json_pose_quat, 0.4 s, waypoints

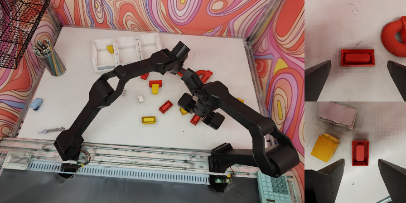R 187 -217 64, 11 -7 -99, -54 -84 0, 50. L 438 -137 61, 51 -37 -77, -59 -81 0, 81. Camera -159 -29 811, 47 2 -88, 8 -100 2
{"right": {"position": [0.187, -0.217, 0.064], "rotation": [0.019, 0.957, -0.283, 0.065], "gripper": 0.050}, "left": {"position": [0.438, -0.137, 0.061], "rotation": [0.103, 0.896, -0.290, 0.320], "gripper": 0.081}}

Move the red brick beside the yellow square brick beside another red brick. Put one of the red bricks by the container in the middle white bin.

{"right": {"position": [0.190, -0.219, 0.024], "rotation": [0.019, 0.958, -0.277, 0.066], "gripper": 0.049}, "left": {"position": [0.455, -0.147, 0.025], "rotation": [0.102, 0.897, -0.286, 0.322]}}
